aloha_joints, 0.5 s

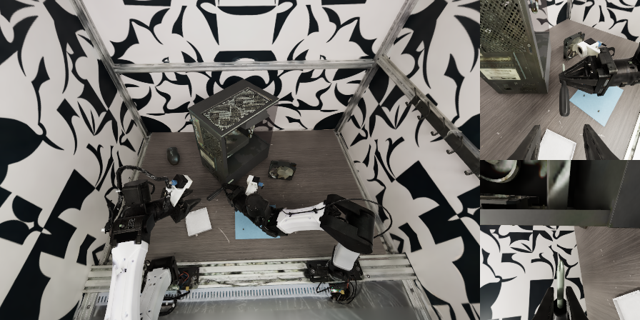R joints 61 103 46 49 21 89, 287 99 183, 75 65 -14, -6 -14 -99, 13. L joints 8 43 47 -47 47 37, 213 206 258, 56 -68 -47, -77 -64 0, 45. Camera -105 68 887, 60 -4 -80, -5 -100 1
[0.144, 0.751, 0.818, -0.819, 0.818, 0.641, 0.47, 1.073, 1.800, 0.805, 0.847, 0.365, 1.556, 0.14]

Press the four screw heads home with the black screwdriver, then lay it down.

[0.144, 0.751, 0.818, -0.819, 0.818, 0.641, 0.48, 1.095, 1.820, 0.838, 0.957, 0.408, 1.570, 0.00]
